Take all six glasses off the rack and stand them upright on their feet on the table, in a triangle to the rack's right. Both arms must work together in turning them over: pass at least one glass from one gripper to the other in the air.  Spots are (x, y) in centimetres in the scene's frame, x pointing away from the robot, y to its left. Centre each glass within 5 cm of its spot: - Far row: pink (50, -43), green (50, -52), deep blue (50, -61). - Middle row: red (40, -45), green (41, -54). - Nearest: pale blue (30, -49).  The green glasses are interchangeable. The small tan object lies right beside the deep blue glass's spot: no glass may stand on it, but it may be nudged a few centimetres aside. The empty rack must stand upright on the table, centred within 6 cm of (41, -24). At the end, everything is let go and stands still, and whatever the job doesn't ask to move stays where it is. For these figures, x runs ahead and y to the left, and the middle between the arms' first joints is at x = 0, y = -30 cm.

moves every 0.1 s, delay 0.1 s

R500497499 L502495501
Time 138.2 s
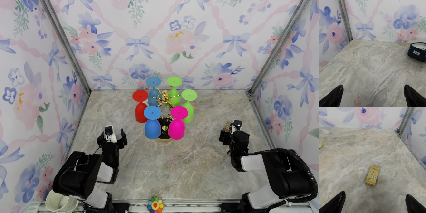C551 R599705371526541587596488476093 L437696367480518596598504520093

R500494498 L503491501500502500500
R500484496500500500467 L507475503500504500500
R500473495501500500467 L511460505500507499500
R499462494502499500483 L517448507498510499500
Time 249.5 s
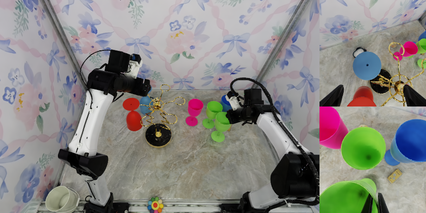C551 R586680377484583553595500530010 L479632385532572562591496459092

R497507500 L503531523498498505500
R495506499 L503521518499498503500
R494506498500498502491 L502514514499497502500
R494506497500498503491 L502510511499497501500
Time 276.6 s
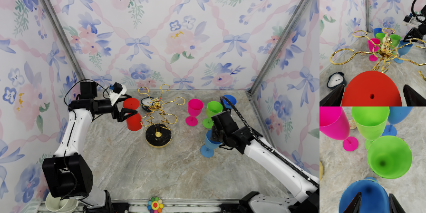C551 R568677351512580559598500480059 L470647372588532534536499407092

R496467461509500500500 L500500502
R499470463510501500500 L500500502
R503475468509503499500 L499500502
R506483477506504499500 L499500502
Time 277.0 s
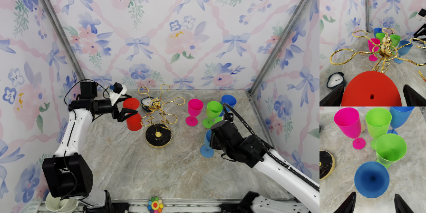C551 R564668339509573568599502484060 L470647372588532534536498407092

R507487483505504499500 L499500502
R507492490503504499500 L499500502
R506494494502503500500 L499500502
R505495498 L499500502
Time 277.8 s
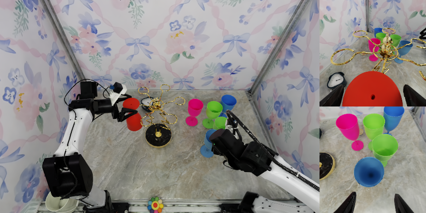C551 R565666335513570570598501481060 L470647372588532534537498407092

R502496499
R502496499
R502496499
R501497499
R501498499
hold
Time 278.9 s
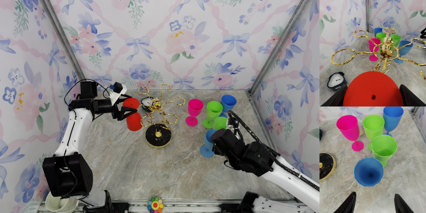C551 R566665335513570570598502481060 L470647372588532534537499407074

L500500500500500500492
L500500500500500500492
L501500500500500500492
L501498502499500500490
L501497503498500501490
L502492502495500502490
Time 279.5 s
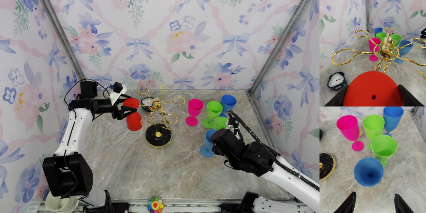C551 R566665335513570571598502481060 L470647373588533534537498407073

L503489500492501503490
L504488497490501504490
L505492495487501505490
L505498492484500506490
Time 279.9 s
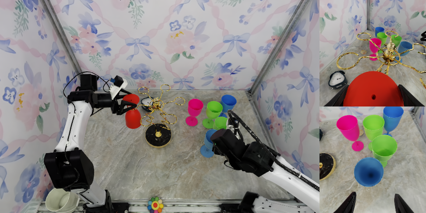C551 R566665335513570571598502481060 L471642375587538532537493408073

L505501492482500506490
L505502491481500506490
L505502490481499505490
L506503490484500504490
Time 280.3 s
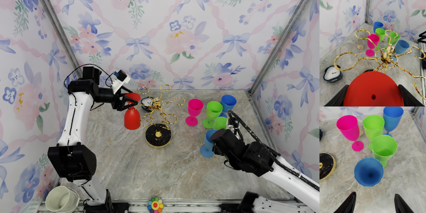C551 R566665335513570571598502481060 L472640375584548526538482409073

L507503491487500503490
L509503494491500502490
L510503496494500501490
L508502497496499500490
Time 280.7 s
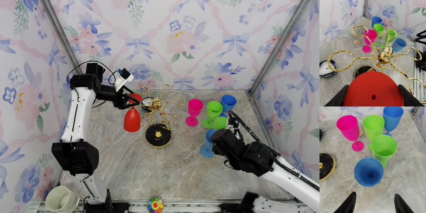C551 R566665335513570571598502481060 L475640374582552522539476411073

L506501498
L503500499
L502500499
L502500498
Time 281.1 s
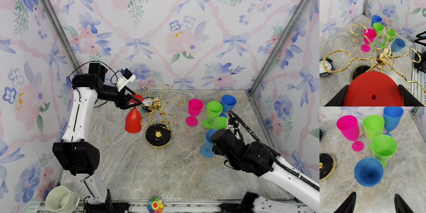C551 R566665335513570571598502481060 L476640374582553522540474412073

L502500498
L502500498
L502500498
L502500498
L502500498
L502499497
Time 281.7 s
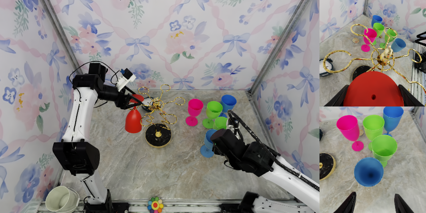C551 R566665335513570571598502481060 L476641374582553522540473412073

L501497497
L501497497
L501497497
L501496497
L501496497
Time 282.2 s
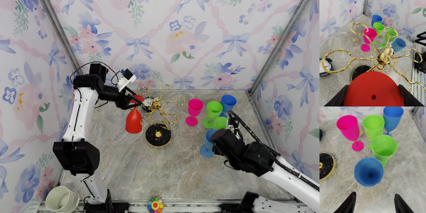C551 R566665335512570570598502481060 L476642374582553521540473413073

L501496497
L500496497
L500496497
L500496497
L500496497
L500496497
L501496497
L501496497
L500496497
L500497497
L501497498
L501497498
R499497501501499502500 L502497498
R498495501502498503500 L503497498
R495488502506496509500 L506497500
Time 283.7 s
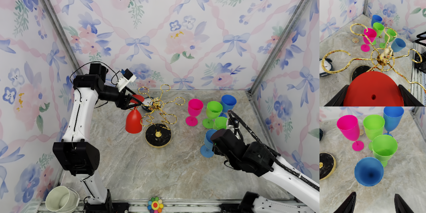C551 R566664335511570571598503481060 L476641374582553521540473412073

R492482505509494513500 L508496501
R489476507512492518500 L509496502
R486476509514490519500 L509497503
R483477509515487519500 L508497505
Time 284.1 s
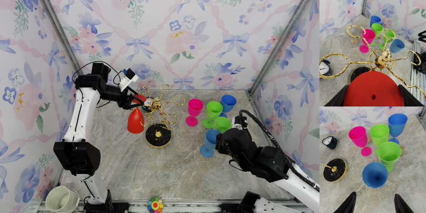C551 R565656335497562578597521487060 L479641374583553521539473412073

R480476510516486519500 L508497507
R478472511518484519500 L510497507
R475468511520483519500 L512497508
R475465510521482518500 L510497508
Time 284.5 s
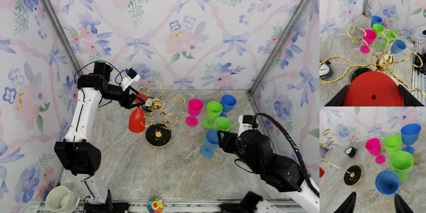C551 R563649336478547585592539502060 L481641375582553522540474412073

R474462509523482517500 L508498509499501499490
R475460508525481516500 L501498512
R476458507526481515500 L496499515499501498490
R477458506527481513500 L492503514
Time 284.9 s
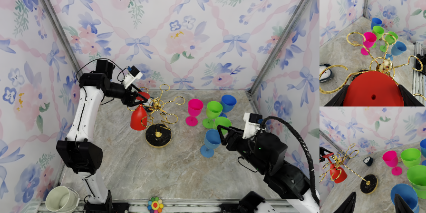C551 R560640338461525589583550522060 L482639378582553522540475412073

R477455503529480512500 L490504512498501498490
R478453500531480510500 L487502511498501497490
R480451497532480509500 L486501510499502497490
R481450495533481507500 L483500507499502496490
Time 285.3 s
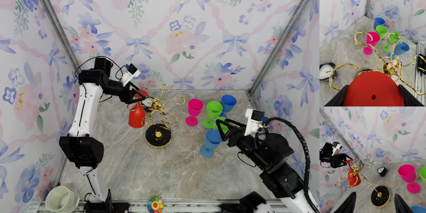C551 R556631340447502585573551545060 L478640381581554523541475412073

R483452494533481505500 L481500504499502495490
R484456494533482503500 L476500498499499496490
R486459492533482502500 L473498494499496498490
R486459489534483500500 L468494490498492499490
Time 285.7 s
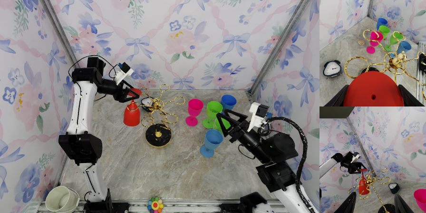C551 R553619341435479573563539567060 L470640383581553525543475414073

R488460486534484499500 L464486484498489500490
R489462485533485499500 L460472477497483499490
R490464484532487498500 L459465472494479497490
R487469487527490499500 L467463471489476493490
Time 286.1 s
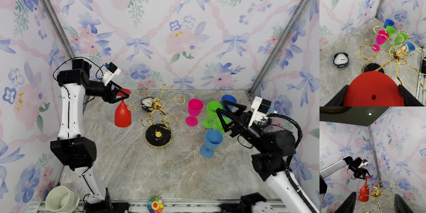C551 R549611341426463556553518583060 L458634379576553537556474422073

R485472489523492499500 L475463473485475488490
R484477491518495500500 L489463479481475482490
R483482494514497500500 L497460483480475478490
R486490497509498500500 L509458489480477473490
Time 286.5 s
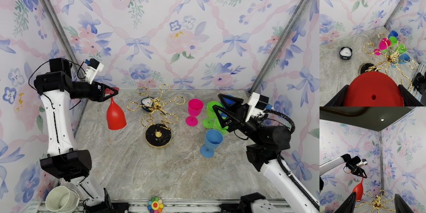C551 R544606341422457545548505588060 L452623372572550548569456443073

R491494501506500501500 L518455494481479470490
R496496502504502501500 L531459501482482468490
R499495502504502502500 L541467506481484466490
R500495502503502502500 L551478511480486466490
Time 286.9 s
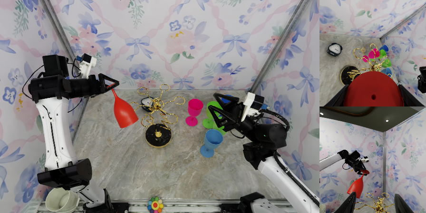C551 R542606341420457543546503589060 L460613368574541554563429469073

R501495502503502502500 L553483517482485467490
R501495502503502502500 L555487521484483467490
R501495502503502502500 L556488523486481466490
R501495502502502502500 L553486524489480465490
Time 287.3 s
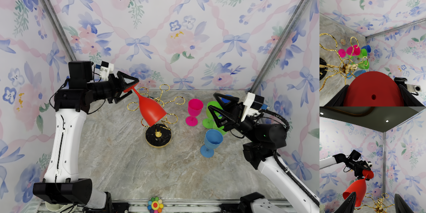C551 R542606341420457543546502589060 L481616368580532551540409495073

R501495502502502502500 L549482525493479464490
R500495502502502502500 L544479525496478463490
R500496502502502502500 L541477523498478461490
R500496502502502502500 L528472520501481466490
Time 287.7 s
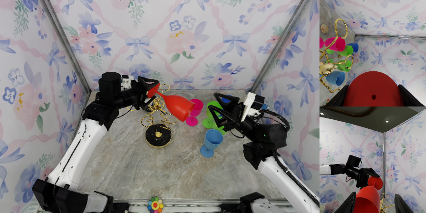C551 R542606341421457543547502588060 L501622370579520558513402516073

R500497502 L516467517504483470490
R500497502 L502462515507487478490
R500497502 L495467514508489485490
R500497502 L493474511507492490490
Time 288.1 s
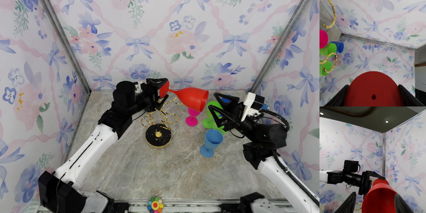C551 R542605341421457543547502588060 L506619372575506565492402519073

R500497502 L495480508506494493490
R500497501 L497484506506496495490
R501497501 L497486506506496496490
R501498500 L498486505506497496490
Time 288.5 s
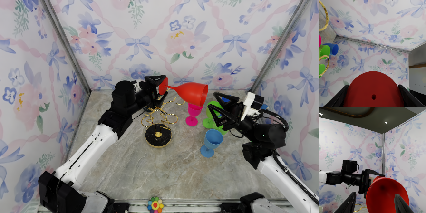C551 R542605341422456544548502588060 L505618373574504567489402518073

R501498500 L498487505506497496490
L498487505505497497490
L498487505505497497490
L498487505505497497490
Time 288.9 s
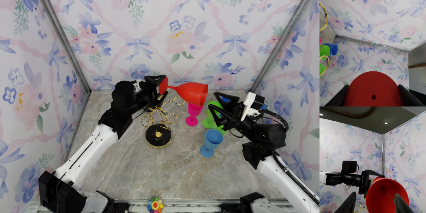C551 R542605341422455543548501588060 L505618373574503567489402517073

L498487505505497497490
L498487505505497497490
L498487505505497497490
L498487505505497497490
L498487504505497497490
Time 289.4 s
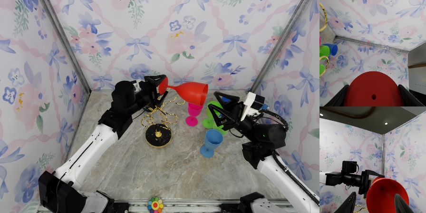C551 R542605341422455543548501588060 L505617373573502568488402516073

L499489503504498497490
L499493503503499498490
L500495502
L500497502
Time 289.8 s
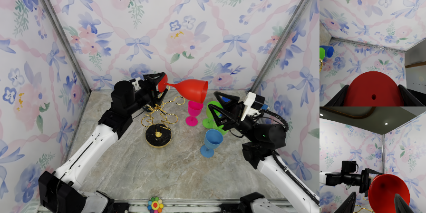C551 R542605341422455543548501588060 L505615374573499569486402513073

L500498502
L500499502
L500499502
L500499502
L500499502
R496500501500500500490 L500499502
R492500502500500500490
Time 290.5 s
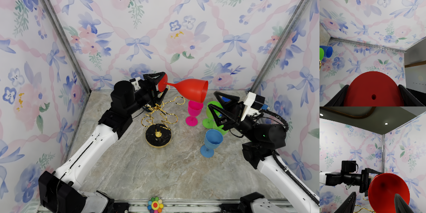C551 R542605341422455543548501588055 L505614374573498569486402513073

R483499505500501500494
R475499507
R473499510499502499490
R474500514498503499490
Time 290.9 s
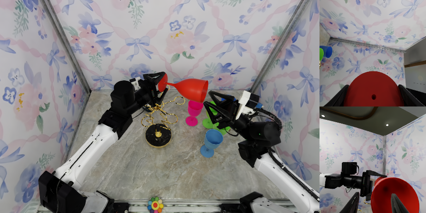C551 R535603342422453541547500588045 L505614374573498569486402512073

R478500515498504499494
R480500515498503499500
R484501512499502498500
R488501509
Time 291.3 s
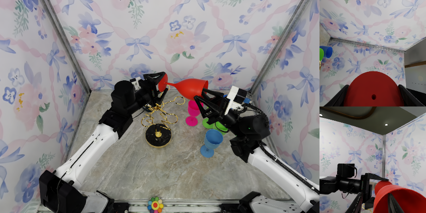C551 R529602347423453544549501587040 L505615374572498569486402513073

R492502504499501498460
R495502501499500499460
R495502497499499499483
R494503493504498496488 L502508498495502501490
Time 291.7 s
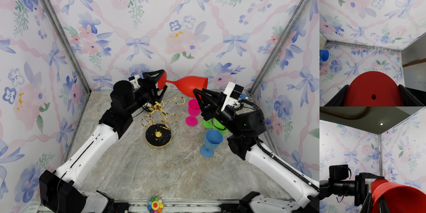C551 R528601350426454548551506586012 L504612375571494570485401507073

R493503493504498496488 L502509498495502501490
R493503493504498496488 L502509498495502501490
R493503493504498496490 L502508498495502501519
R493503493504498496490 L502508498495502501519
R496502492504497496490 L500508496496502501514
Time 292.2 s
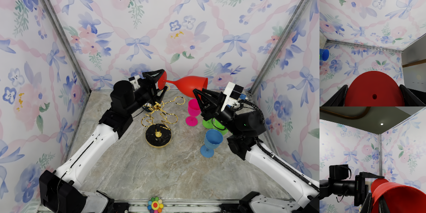C551 R528601349425454547552503586012 L504613375571496570484402511091

R501502492502497497490 L497504494
R509501491500499498490 L491503487
R517500490 L485503480500501503500
R526503493496504496490 L477503474503500507500
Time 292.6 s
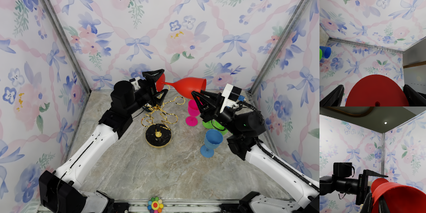C551 R528601347423455545550500587012 L503614373572498570484402513091

R532509497493508492490 L472503471506500511500
R532520508488513486490 L471506470511501520500
R530531518484517481490 L471512471513501528500
R528540526480519477490 L473516472515501534500
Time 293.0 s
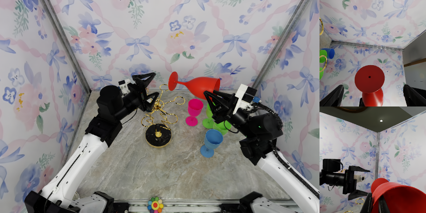C551 R539602347425464556560498580012 L493611365571499571495400503091

R529541528478520476490 L475519472516501536500
R528544526477519476490 L475518472517502538500
R526547524476518476490 L473514470519502540500
R520554522472515477490 L472511470519503540500
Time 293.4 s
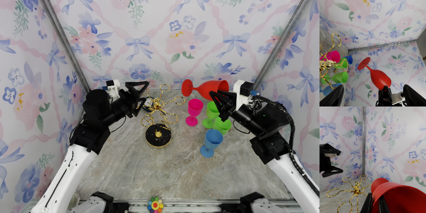C551 R546611354432493573573497568012 L484614358568511573527404489091

R515561523468513479490 L473508469519503539500
R509569522463511482490 L473508469519503539500
R504573519461509485490 L474510470517504538500
R500571515462509488490 L472511470517504540500
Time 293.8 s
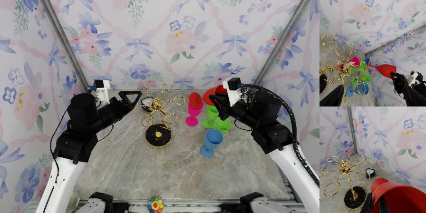C551 R549628363442530576580502560012 L475614350562519576557423473091

R496566511465508490490 L472511469517504541500
R493564512468510491490 L473511468516504541500
R493563514471512491490 L475511468515504540500
R493565518476515489490 L475511470514503540500
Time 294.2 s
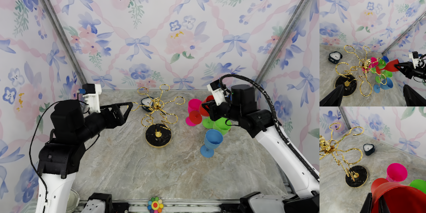C551 R545648368452560564585511552012 L465614342553527581580453463091

R495566520479516487490 L476513472513503540500
R499564519485516486490 L483515484511503535500
R502560518489516485490 L490516494509503530500
R505549513494514488490 L499518511505502522500
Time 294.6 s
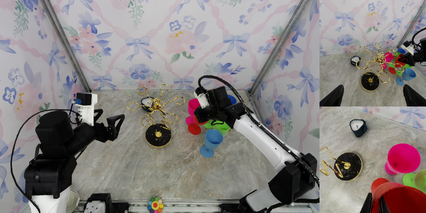C551 R542671374470579554591506541012 L459615335545530584589486458091

R505540510496511490490 L504521521502501516500
R506528506499509495490 L504521524501499510500
R505521504500507498490 L501516524501497507500
R504515501500505500490 L498509517502497505500
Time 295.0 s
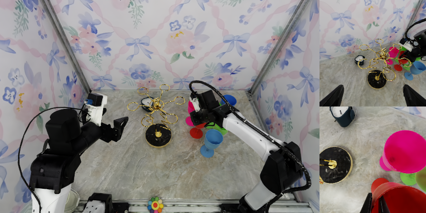C551 R543680376481583553594499535012 L462620340543535583589495456091

R502510501500504501490 L497502510503498504500
R501507501500503501490 L497501506503499503500
R501507500499503501490 L498503504502500503500
R502508499499503501490 L499503504502500503500
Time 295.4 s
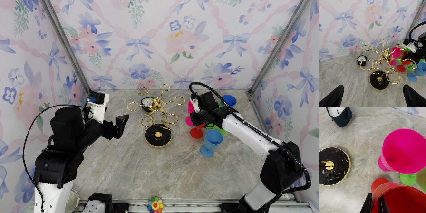C551 R543680376481582554594499534012 L462620341542534584590496457091

R502508498499503500490 L500504503501500503500
R502509498499503500490 L499504503501500503500
R502509498498503500490 L498504503501500503500
R502509498498503501490 L499504503501500503500
R502509498498503501490 L500504503501500503500
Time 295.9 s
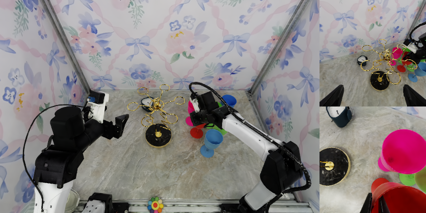C551 R543680376482582555594498534012 L461620341541534584590496457091

R502509498498503501490 L500504503501501503500
R502509498498503501490 L499504503501500503500
R502509498498503501490 L499504503501500503500
R502507498498503501490 L500504503501501503500
R501505499 L499504503501500503500
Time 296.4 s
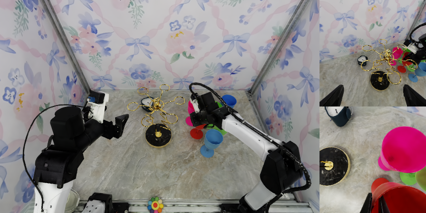C551 R543682376482582554595499533012 L461620341541534584590497457091

R501502500 L499504503501500503500
L500504503501501503500
R501502501 L499504503501501503500
L500504503501501503500
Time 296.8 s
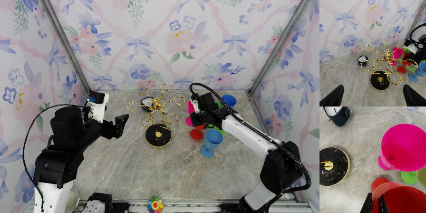C551 R543682376482582554595500532012 L461620341541534585590497457091

L500504503501501503500
R501502500 L500504503501500503500
L499504503501500503500
R501502500 L499504503
L500504503
L500504503
R501502500501500498490 L499504503
R502503500501500497490 L499504503
R504505500501500495490 L500504503
R504505500502499494490 L500504503
R503505500502499495490 L499504503
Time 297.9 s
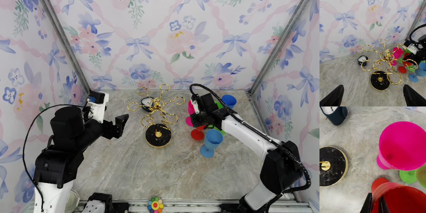C551 R544683376485583554595497530012 L461620341541534585590497457091

R502505500502498495490 L500504503
R501502500502498497490 L500504503
R500501500501498498490 L499504503
R499501500 L499504503
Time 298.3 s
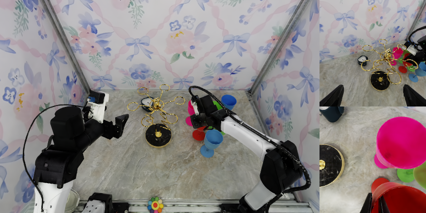C551 R545685376487583555595495531012 L461620341541534585590497457091

R499501500 L500504503
R499502500 L500504503
R499503500 L500504503
R499503500 L499504503
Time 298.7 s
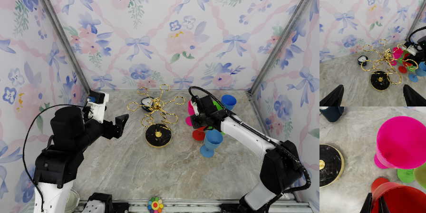C551 R545686376487583555595495531012 L461620341541534585590497457091

R499502500 L499504503
R499501500501499498517 L500504503
R499500499501499498517 L500504503
R499500499501499498514 L500504503
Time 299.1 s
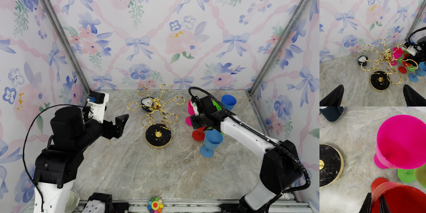C551 R545686376487582555595494530027 L461620341541534585590497457091

R499501499 L500504503
R499501498 L499504503
R500501498 L499504503
R500501498 L500504503
R500501498 L500504503
R500499498 L500504503
R499497498 L500504503
R500492497 L500504503
R500486497 L499504503
R500478495 L499504503
